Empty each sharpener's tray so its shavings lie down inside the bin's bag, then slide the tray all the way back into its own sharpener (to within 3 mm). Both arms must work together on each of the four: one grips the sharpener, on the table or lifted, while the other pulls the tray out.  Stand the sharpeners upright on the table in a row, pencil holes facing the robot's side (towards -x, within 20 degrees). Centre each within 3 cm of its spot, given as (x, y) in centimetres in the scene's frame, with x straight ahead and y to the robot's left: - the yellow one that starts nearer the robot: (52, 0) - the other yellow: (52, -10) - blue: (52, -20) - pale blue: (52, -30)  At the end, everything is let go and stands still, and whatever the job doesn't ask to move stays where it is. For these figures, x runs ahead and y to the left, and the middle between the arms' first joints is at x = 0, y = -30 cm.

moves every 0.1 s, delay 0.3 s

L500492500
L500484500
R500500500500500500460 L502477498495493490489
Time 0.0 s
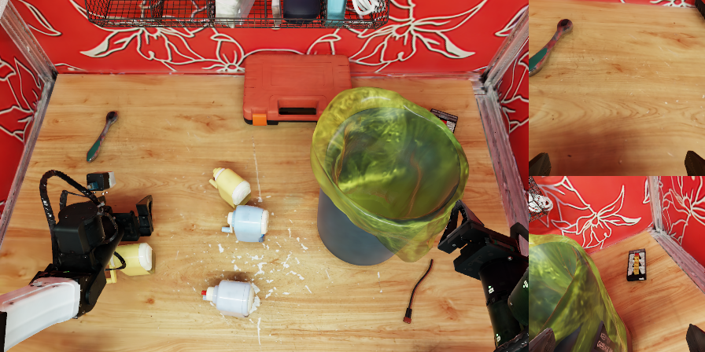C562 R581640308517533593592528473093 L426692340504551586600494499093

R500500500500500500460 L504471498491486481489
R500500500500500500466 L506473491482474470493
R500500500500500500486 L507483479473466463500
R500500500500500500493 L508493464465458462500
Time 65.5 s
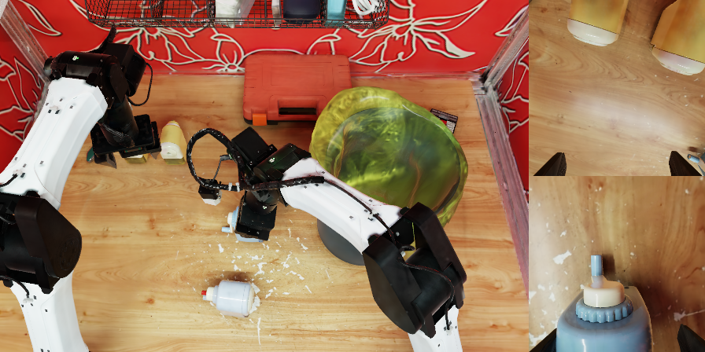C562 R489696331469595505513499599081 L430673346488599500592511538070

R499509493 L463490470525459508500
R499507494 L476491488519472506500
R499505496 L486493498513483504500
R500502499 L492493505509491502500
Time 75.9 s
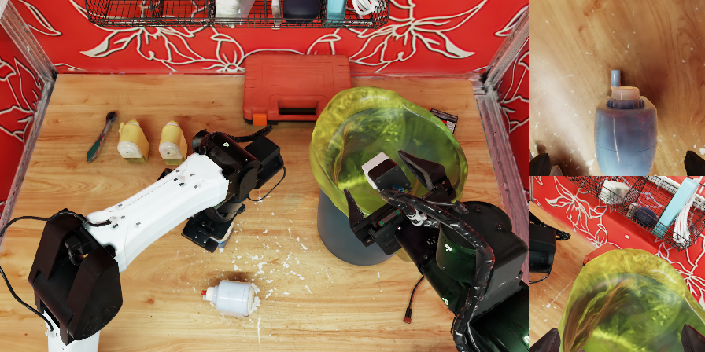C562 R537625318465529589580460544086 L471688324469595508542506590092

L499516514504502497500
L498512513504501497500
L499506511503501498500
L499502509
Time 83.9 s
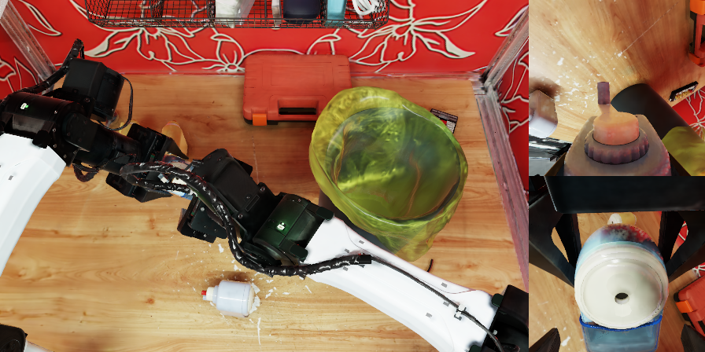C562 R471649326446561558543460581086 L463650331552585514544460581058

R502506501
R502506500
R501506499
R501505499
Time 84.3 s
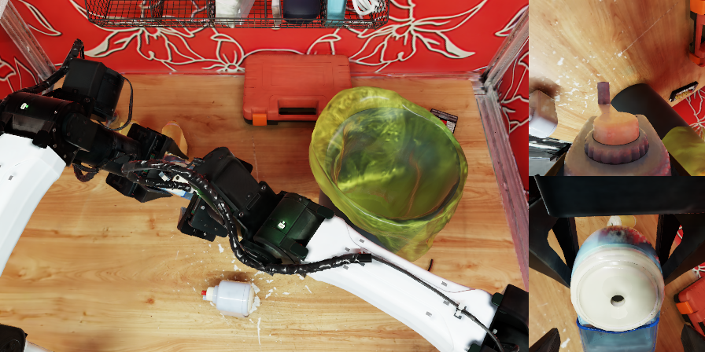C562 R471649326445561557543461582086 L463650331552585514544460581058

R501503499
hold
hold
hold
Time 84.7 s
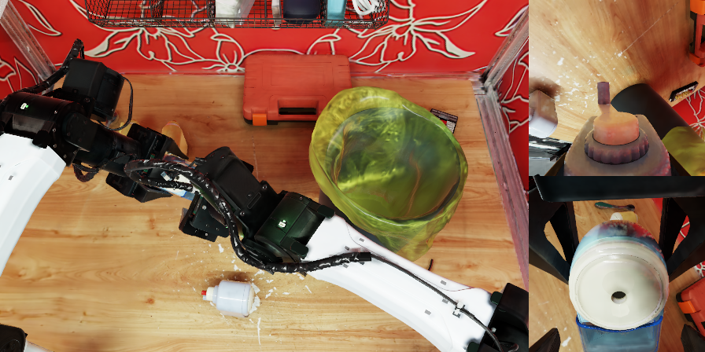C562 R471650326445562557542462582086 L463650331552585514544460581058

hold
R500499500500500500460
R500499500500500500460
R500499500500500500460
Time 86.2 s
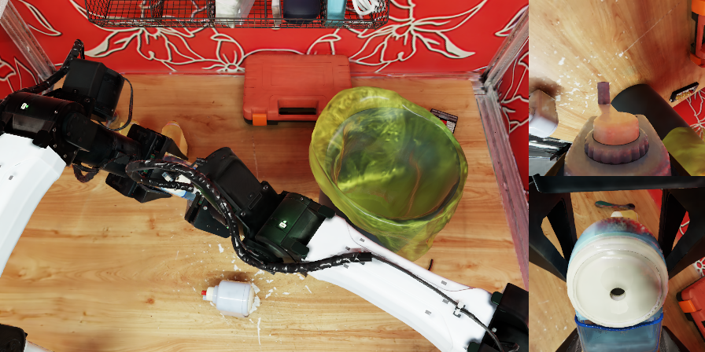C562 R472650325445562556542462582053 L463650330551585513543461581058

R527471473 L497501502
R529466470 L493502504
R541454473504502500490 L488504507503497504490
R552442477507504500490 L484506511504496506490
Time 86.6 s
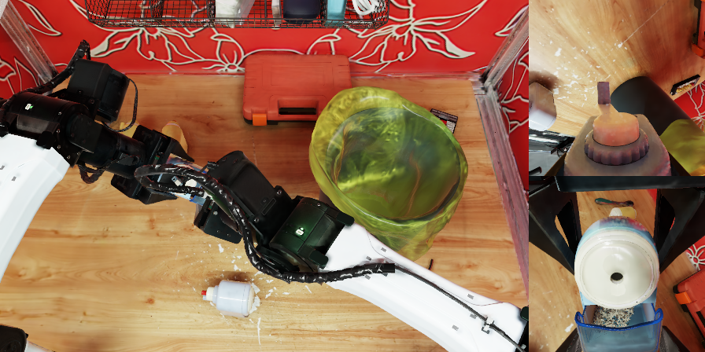C562 R477647322447563557542462582053 L466649328556582510544460580058

R565437487512509498490 L486505509503497505490
R571442500514513495490 L496504500
R578446510517517491490 L504502494
R585446516519520488490 L506501493498502499490
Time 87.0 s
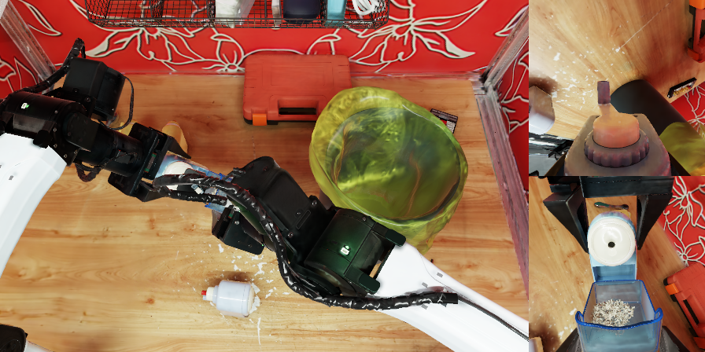C562 R489632314446558560545459580053 L462649332552584516542459581058

R590451518519520482490 L506501494498502498490
R592456518519521477490 L505501494498502498490
R590468519515519468490 L504501495
R587479517511518462490 L504499496
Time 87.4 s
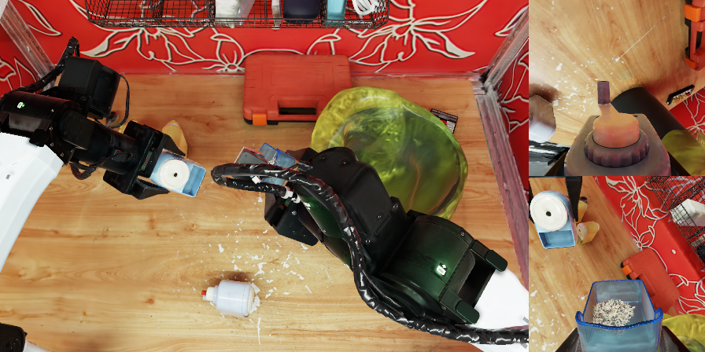C562 R511617318462552577552443564053 L462650332551585516543459581058

R580490516505513454490 L503499496
R573498514500509448490 L503498497
R560504511495501443490 L501499498
R550508510490494439490
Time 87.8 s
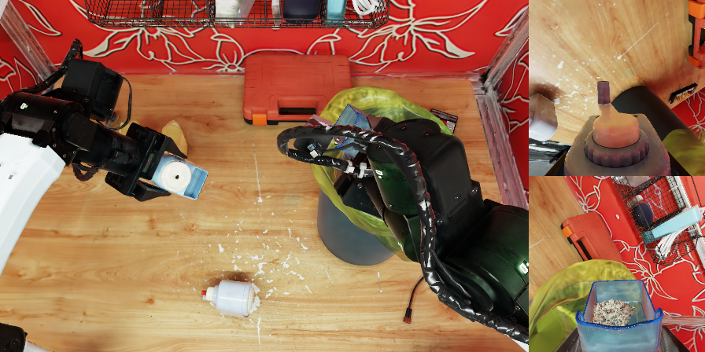C562 R537611325494549587541422547053 L462650331552584514544460580058

R533503504488483437490
R521497500488474436490
R511492497489472443490
R509490496490474449490
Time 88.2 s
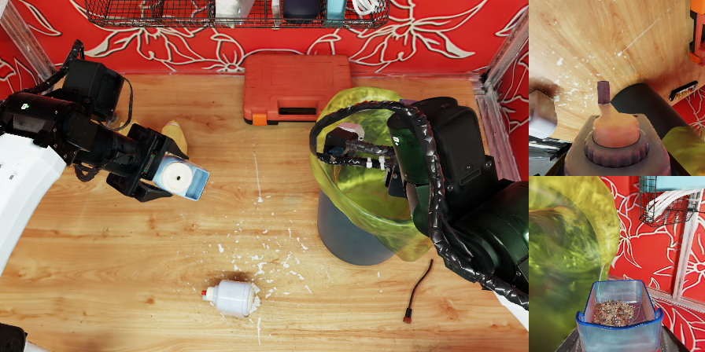C562 R552615330519553583493416555053 L463650331552584514544460581058

R508490496494483465490
R508490496497490478490
R507490497500496488490
R507490497501499493490
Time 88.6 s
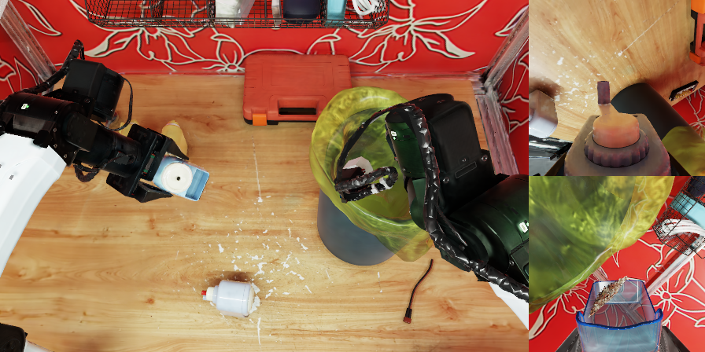C562 R553615330521553582442439554053 L463650331552584513544460581058

R507490496501501495490
R507490496502501497490
R506492497502502498490
R504497498
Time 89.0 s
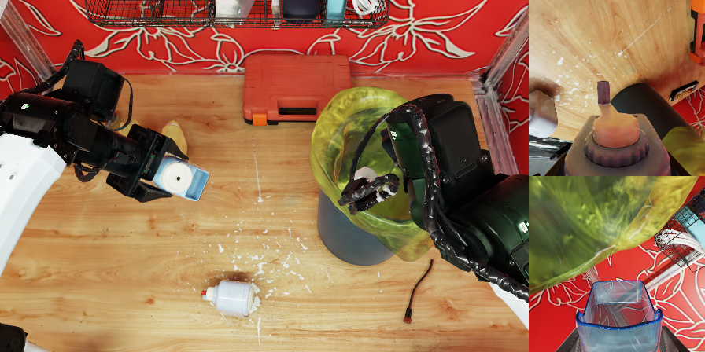C562 R553615330522552582434445552053 L463650331552584513544460581058

R503497498
R502498498
R501498498
R500498499
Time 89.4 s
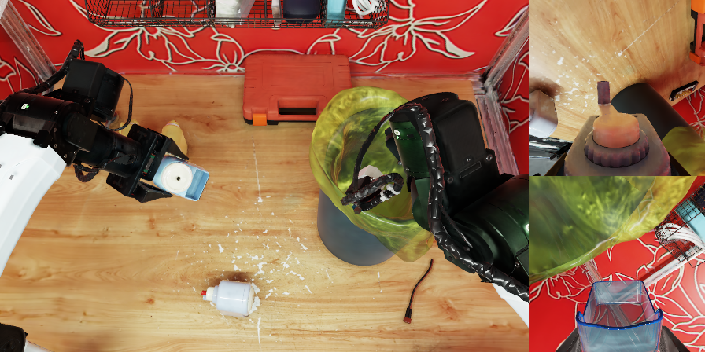C562 R555613330524551583434446552053 L463650331552584513544460581058

hold
hold
hold
hold
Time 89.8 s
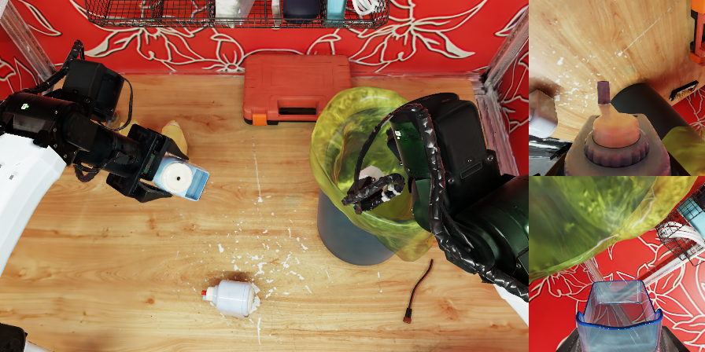C562 R555613329525551583434446553053 L463650331552584513544460581058

hold
R488496496504499510490
R477492492508498519490
R458490486512498533490
R445492484513497544490
R432502484508498554490
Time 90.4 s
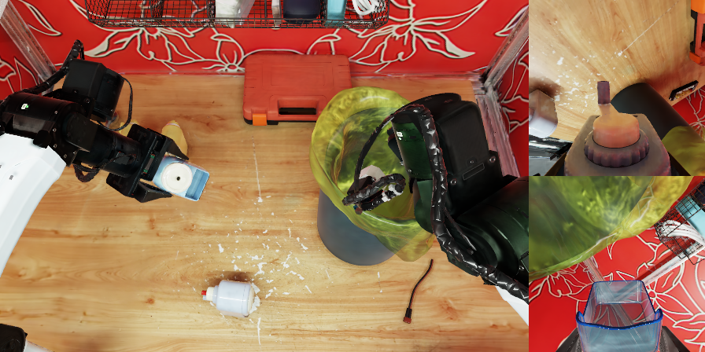C562 R553611328522549584437442551053 L463650331552584514544460581058

R425508484504498560490
R418518484497500563490
R414525482491500564490
R415533483485503562490
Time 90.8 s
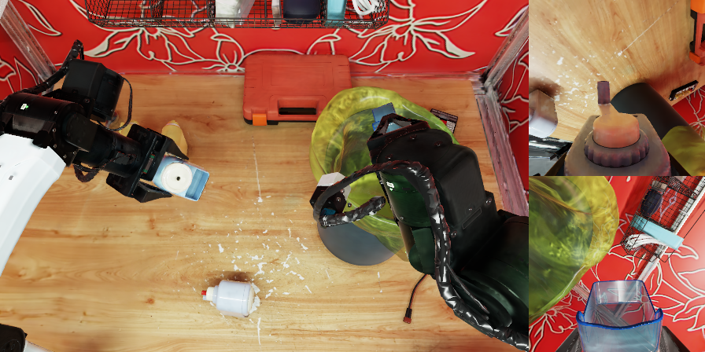C562 R536609321497543590466415539053 L463650331552584514544460581058

R414542484480504559490
R417551488477506552490
R422554489476507546490
R433549493478507539490
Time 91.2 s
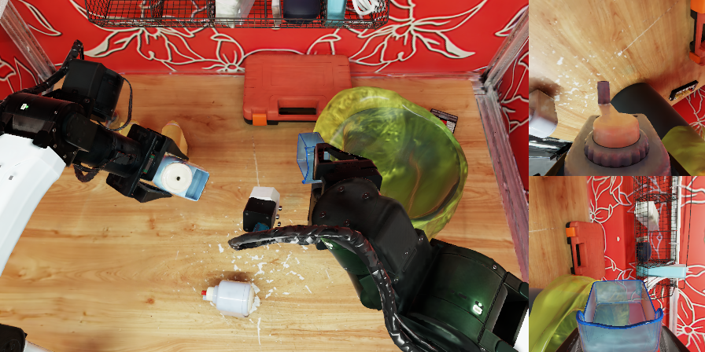C562 R511618314473543586515413547053 L463650331552584514544460581058

R441545496481507534490
R457532504487505524490
R468523510492502517490
R478515510495500511490
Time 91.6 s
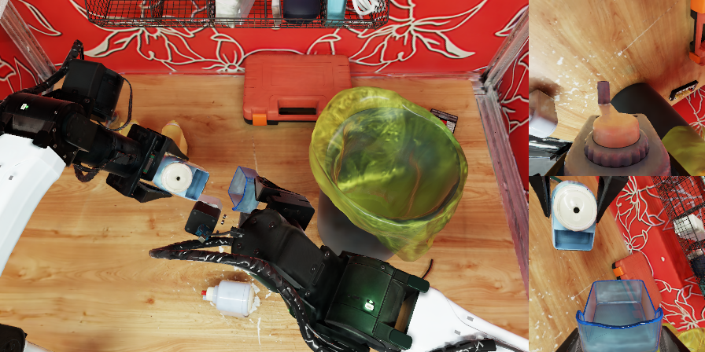C562 R492634312463548579546435561053 L463650331552584514544460581058

R484512509497499508490
R489512506498500505490
R490513503498499503490
R491514502497499501490
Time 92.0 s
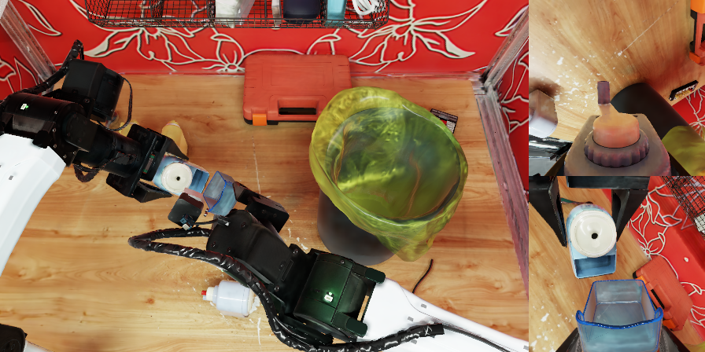C562 R485637314459547578554444562053 L463650331552584514544460581058

R492515501497499501490
R493514501497499501490
R493513501
R495512501
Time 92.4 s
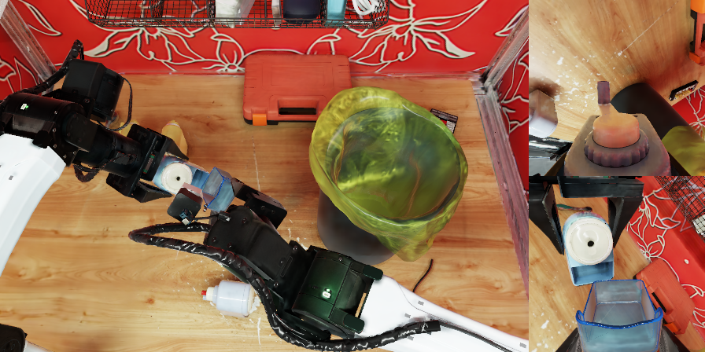C562 R485637315459547578555445562053 L463650331552584514544460581058

R496509501
R499504501
hold
hold
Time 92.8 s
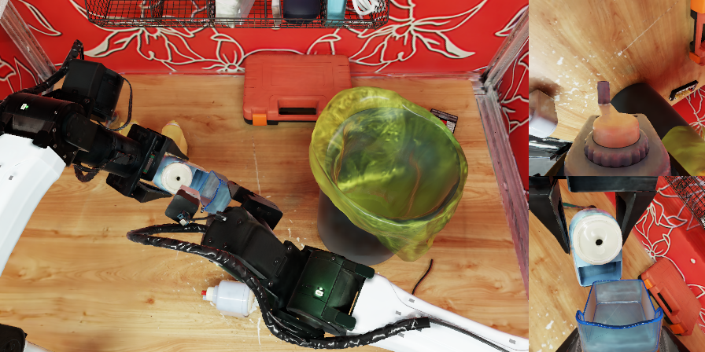C562 R483641315458548577555446564053 L463650331552584514544460581058

hold
hold
R501502502502498499490
R501505505504496499490
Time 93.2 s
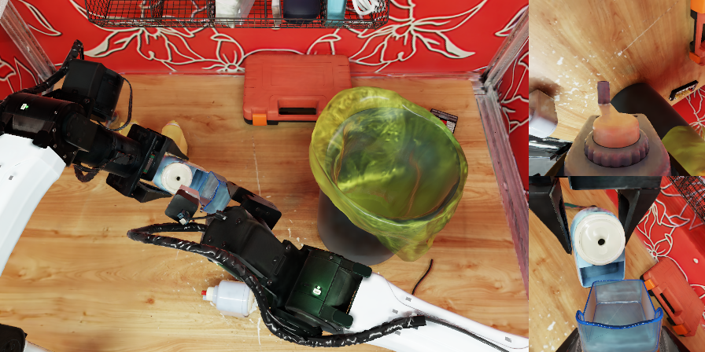C562 R483641315457548577556447564053 L463650331552584514544460581058

R500505506504496499490
R498500505503496500490
R494494504503497502490
R492495504503497501490
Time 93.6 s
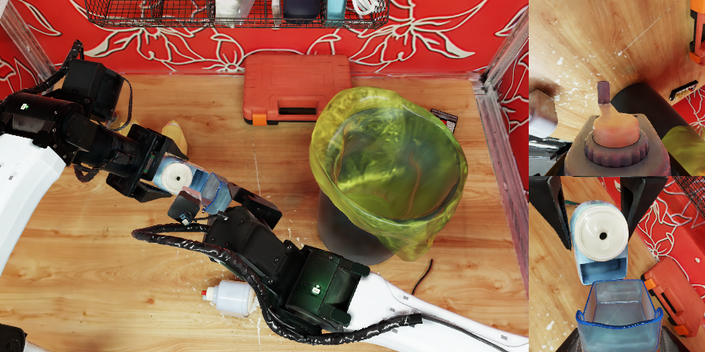C562 R484645317458549576554446565053 L463650331552584514544460581058

R492498504502498500490
R492501505
R490497503
R489490502
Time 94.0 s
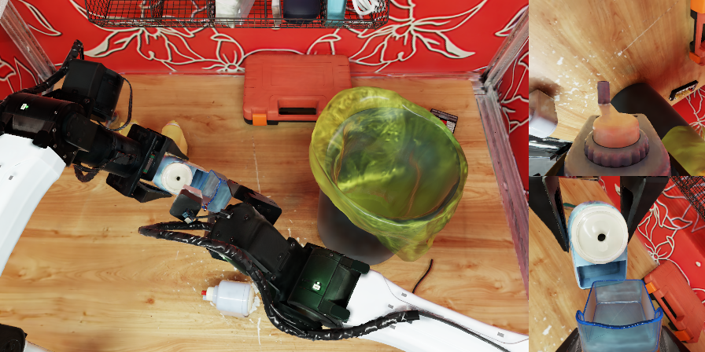C562 R482644318455546576554446565053 L463650331552584514544460581058

R487485502
R486483501 L502499499
R489487501 L502499499
R492491499 L502499499
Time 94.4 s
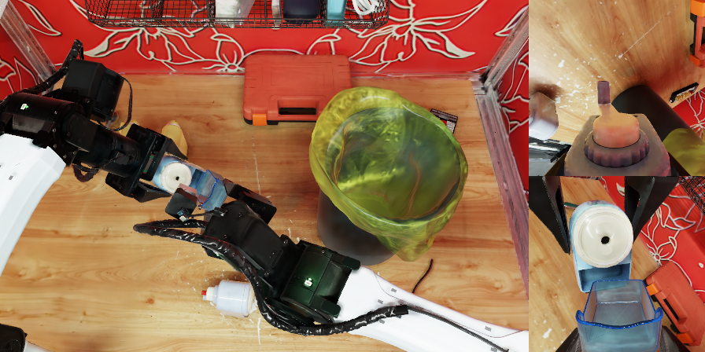C562 R480644319455547576554446565053 L462650331551585514544460581058

R493494497 L502499499
R494495495
R494499491
R494504488
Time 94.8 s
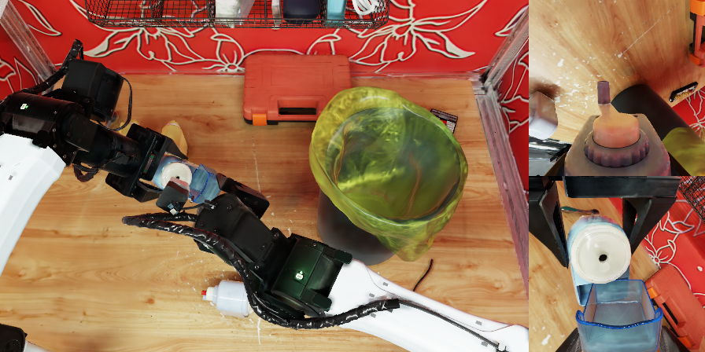C562 R478643320456547576554446565053 L463650331552584514544460581058

R492507484
R493507484
R496504488 L500500501502501501490
R496504489 L501499503504502500490
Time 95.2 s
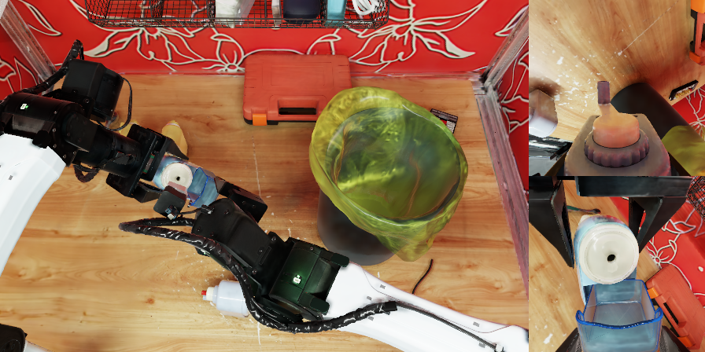C562 R477645318455547576553446565053 L463650330553584513544460581058

R497504490 L502498504507504500490
R497504491 L503497504509507500490
R497504492500497498490 L504496505511508500490
R497504492499497498490 L504497505512509500490
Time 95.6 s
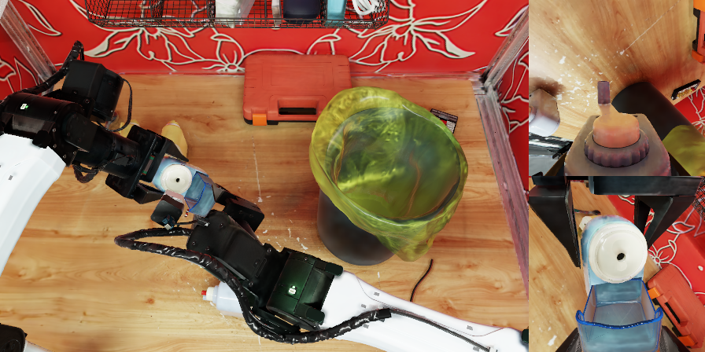C562 R477645317456545578555445563053 L463650330552584513545460580058

R497505494499497498490 L505498504511509499490
R498505495499497497490 L505498504510508499490
R498506501499498497490 L505499504508506499490
R498507506499498497490 L505499504507505499490
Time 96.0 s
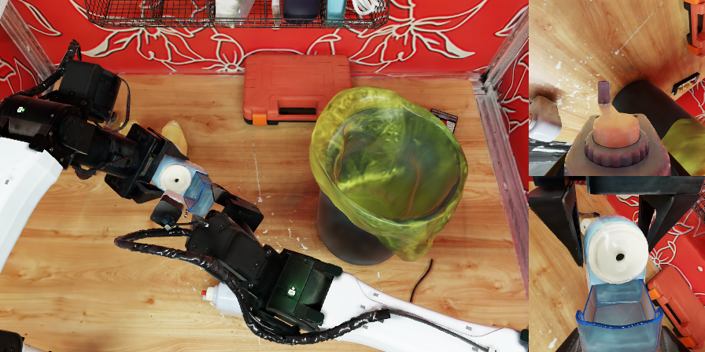C562 R476645317456544578556446563053 L463649330553583516551454573058

R498507506499498497490 L504499504505504499490
R497506504500498497490 L504499503504503499490
R498505502500498497490 L504499502503502499490
R498505501500498497490 L504500502503501499490
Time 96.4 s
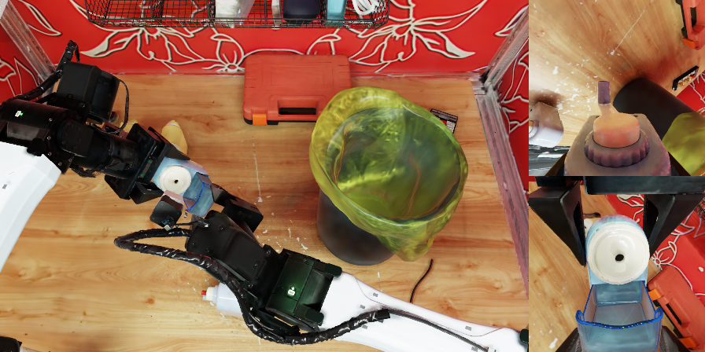C562 R476645317455544578556446563053 L463649331554582518554450568058

R498505501500498497490 L504500502
R498505501500498497490 L503500502
R498504500500498497490 L502500502
R498503499 L501499502
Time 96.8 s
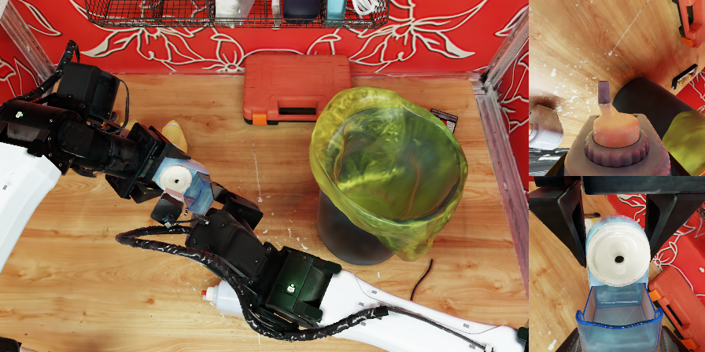C562 R476646318455545578555446563053 L464649331555582519555449566058

R498503499
R499502499
R499502499
R499502498
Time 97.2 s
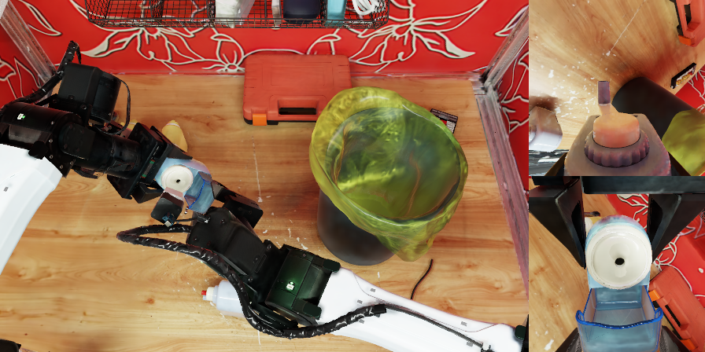C562 R476646319456545578554445563053 L464649331555581519555448565058

R499502498
R499502498
R499502498
R499502498
R499502498
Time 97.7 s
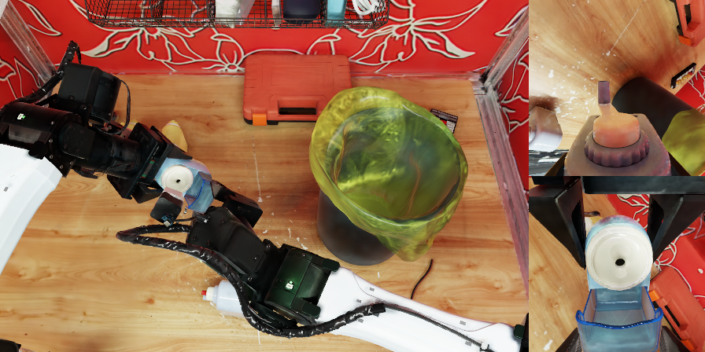C562 R476646319456545578554444563053 L464649331555581519555448565058

R499502498
R501500503497498500490
R503499507494496499490
R500502510495496500490
R497505511497497500490
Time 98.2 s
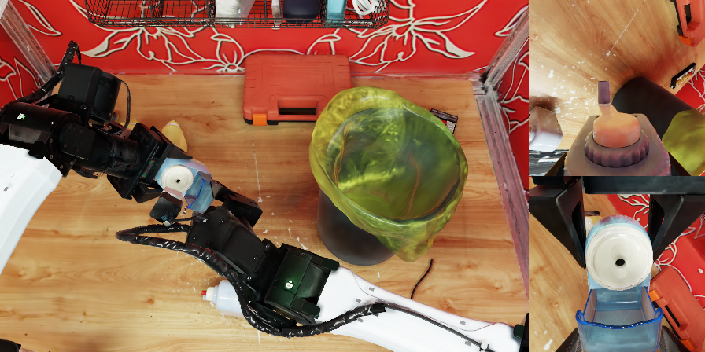C562 R476646319456545577554444563053 L464649331555581519555448565058

R495508513
R494509516
R493509516500502499490
R493509515501503498490
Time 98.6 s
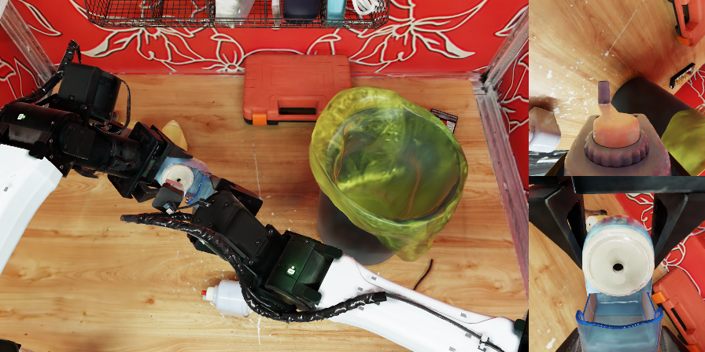C562 R475647322453549573551448568053 L464649331555581519554447565058

R496506511501503498490
R500504508501503499490
R501503506 L502500498
R502503506 L503500498
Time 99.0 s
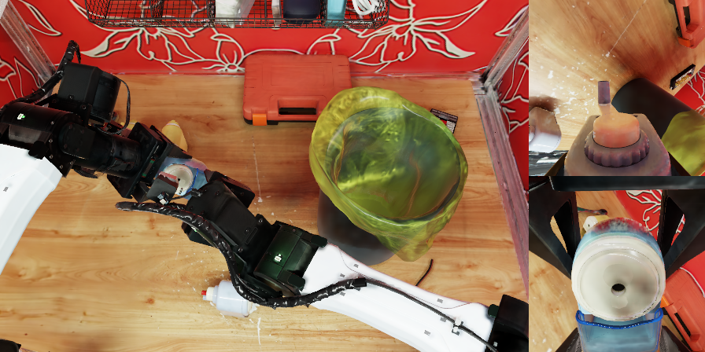C562 R472650326453550573552448568053 L463649332554582520554448566058

R502503506501502499531 L503500498
R502503505501502499532 L503500498
R502503505501502499526 L502500498
R504492505503503502500 L496502499
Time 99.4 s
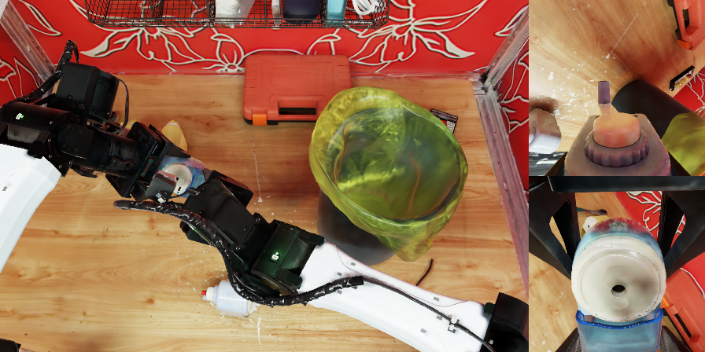C562 R472650326453550573551448568057 L463649332554581520554448566058

R504488504503503503500 L495501500
R503488503503502503500 L495502500
R502489503503502503500 L496501500
R506484497502502502500 L496502500
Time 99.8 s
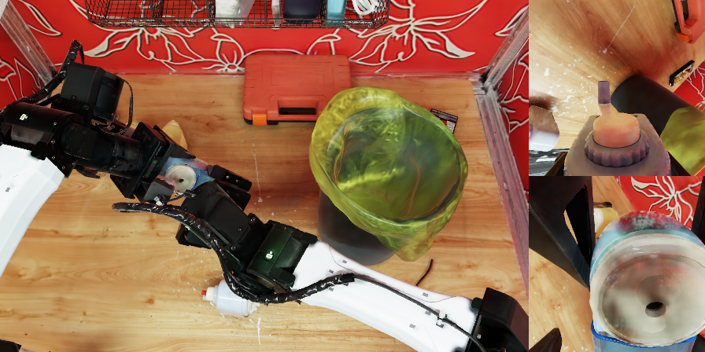C562 R472654326455553572549447569083 L465648331556581519555447565058

R509480491 L496502500
R512476485501501501500 L497502500
R514475481 L497502500
R510484484 L497502499
R507493490 L497501499
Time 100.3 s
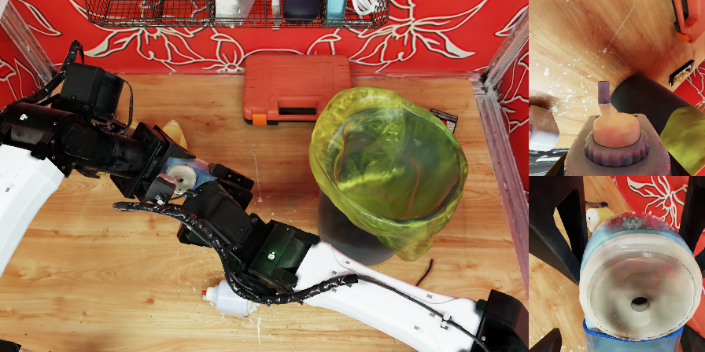C562 R473650325456551574550446568083 L465648331556581519555447565058

R505500495 L498502499
R504502496 L498501499
R503501496
R502500496
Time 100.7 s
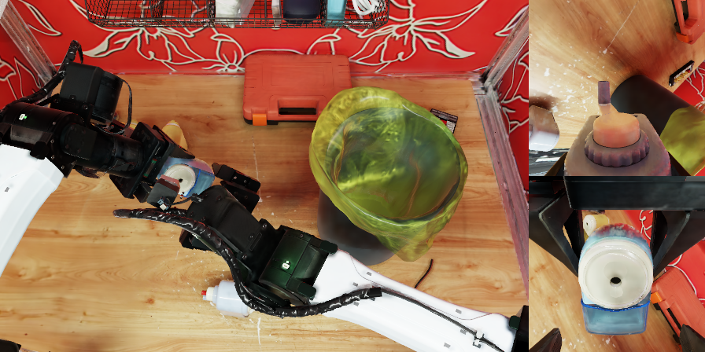C562 R475646322455550574550446567083 L465648331556581519554447565058

R501499497
R501498498
hold
hold
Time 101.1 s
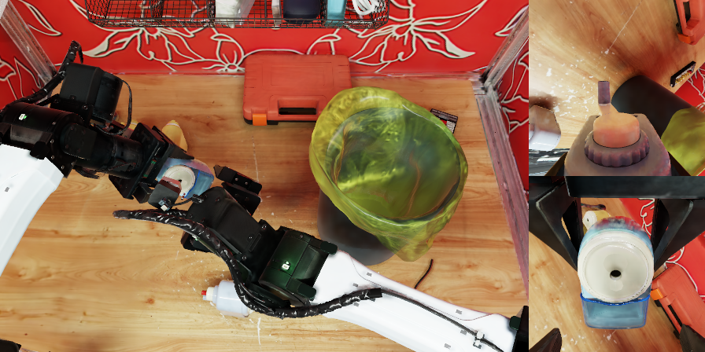C562 R476646321456551574550446568083 L465649331555581519555448565058

hold
hold
hold
hold
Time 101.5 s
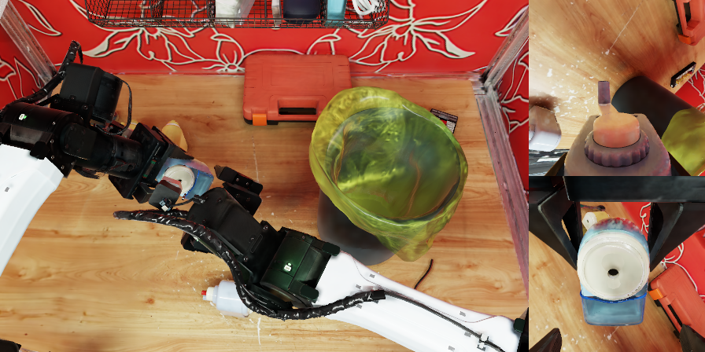C562 R476646321456551574551446567083 L465649331555581519555448565058

hold
R503510492495497496505 L502510514502505506490
R507519484490493492505 L504520527504510513490
R512532471482488487500 L507535547506518522490
R516541462476484485500 L509552559507524529490
R520549454470482483500 L510563563509529535490
R523556449466481481500 L508566562511533538490
R526558447464483481500 L505564561513533539490
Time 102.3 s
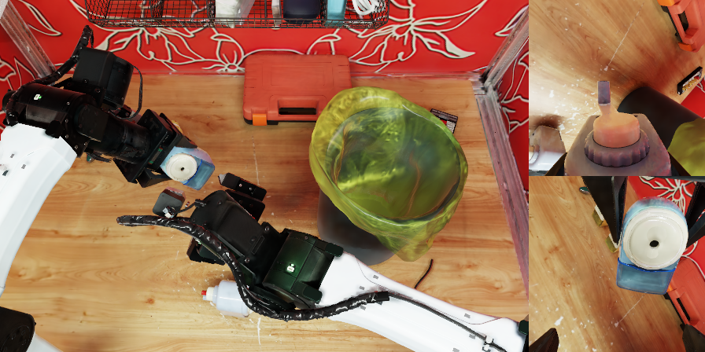C562 R478652315456563564541451577088 L466654344545587519570453554058

R527558447462484481500 L503564561514533539490
R524555451464487483500 L501564554512529535490
R521553456467489484500 L499563549510525531490
R514543469476492488500 L497555534506517522490
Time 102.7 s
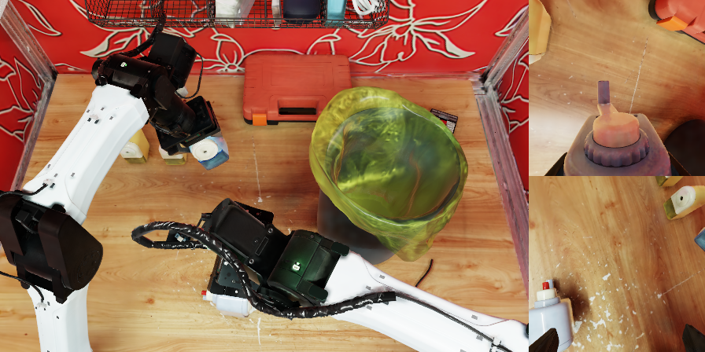C562 R485665302460585535523472593088 L471673364520596521594475522058

R508533480484494492500 L497547523505510514490
R503521489490496496500 L498537513503505508490
R502515493493497497500 L500533510503503505490
R501512495494498498500 L501528509502502504490
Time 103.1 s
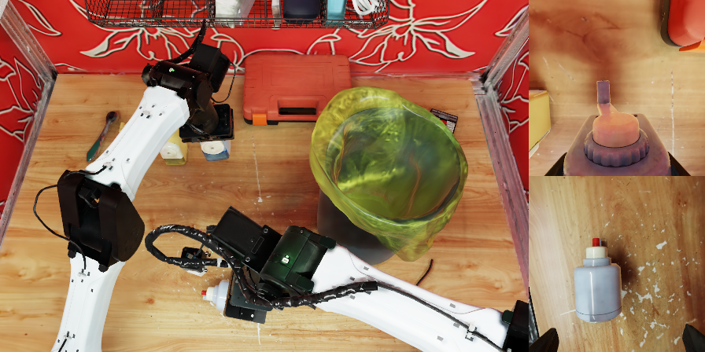C562 R489676292468594511514493599088 L471689375504597525600496501058

R501512496495498498500 L501527507502501504490
R502511497495498498500 L501523505501500503490
R501511497495498498500 L500523503500500504490
R501509498496498498500 L500519501499500504490
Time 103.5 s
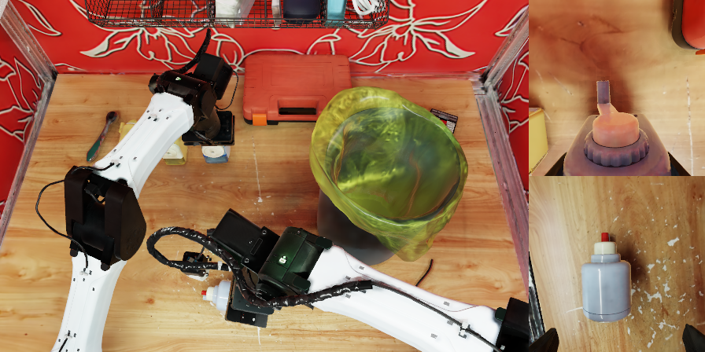C562 R489677291468594510514495599088 L471694377503596528600497498058

R501506498497498498500 L500518501499500503490
R501502498 L500518501499500503490
L500518501499499503490
L500518500499500503490
